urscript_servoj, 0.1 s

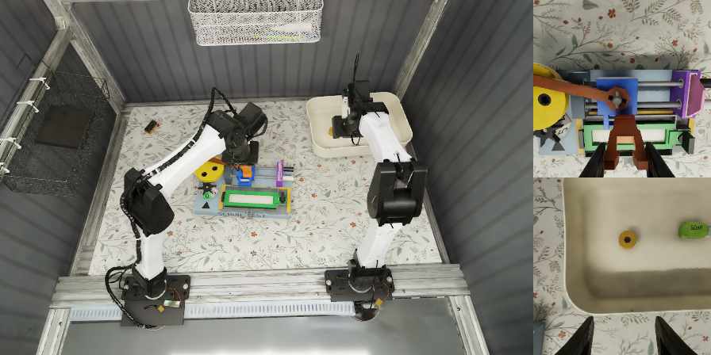R joints 0 104 90 -46 0 -1, 455 -300 158, 48 1 -88, 2 -100 0, 55. L joints -42 114 113 -74 -8 -36, 337 27 174, 27 -6 -96, -10 -99 4, 31. Camera -182 -48 959, 50 1 -86, -3 -100 -3
servoj([0.0033, 1.8158, 1.5651, -0.8081, -0.0041, -0.0129]) # right
rq_move(105) # right
servoj([-0.7394, 1.9980, 1.9674, -1.2905, -0.1357, -0.6370]) # left
rq_move(170) # left

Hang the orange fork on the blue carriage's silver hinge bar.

rq_move(103) # right
servoj([-0.7456, 1.9927, 1.9638, -1.3238, -0.1618, -0.6284]) # left
rq_move(255) # left
